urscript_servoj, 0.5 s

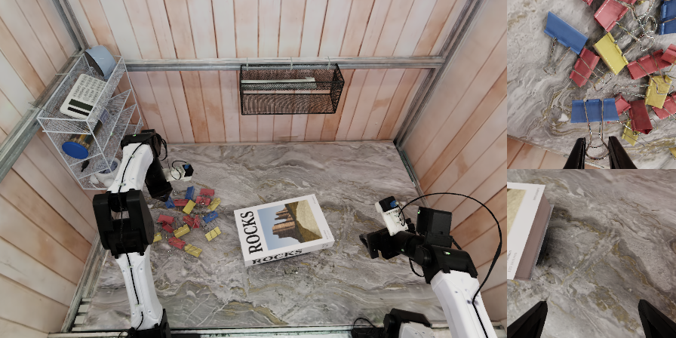R joints -12 47 38 -41 -21 -24, 248 -296 149, 65 23 -72, 33 -94 0, 88. L joints 7 125 115 -80 0 68, 423 349 103, 0 0 -100, -88 -47 0, 20. Camera -118 60 886, 64 -1 -77, -3 -100 -1
servoj([-0.2172, 0.8200, 0.6548, -0.7120, -0.3690, -0.4270]) # right
rq_move(1) # right
servoj([0.1157, 2.1884, 2.0142, -1.3945, 0.0051, 1.1912]) # left
rq_move(197) # left

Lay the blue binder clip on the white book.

servoj([0.1144, 2.1892, 2.0811, -1.4796, 0.0050, 1.1910]) # left
rq_move(236) # left
